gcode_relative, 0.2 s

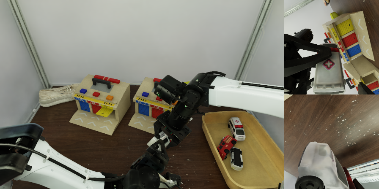R 208 -62 160, -1 34 -94, -70 -68 -24, 48. L 172 -31 162, 93 -35 -14, 4 46 -88, 69. Camera -177 16 669, 78 -1 -63, -1 -100 0

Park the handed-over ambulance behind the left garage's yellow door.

T1 G91 G1 X0.0 Y0.0 Z0.0 A0.0 B0.0 C0.0 S3.0
T2 G91 G1 X0.0 Y0.4 Z0.1 A0.0 B0.0 C0.0 S69.8
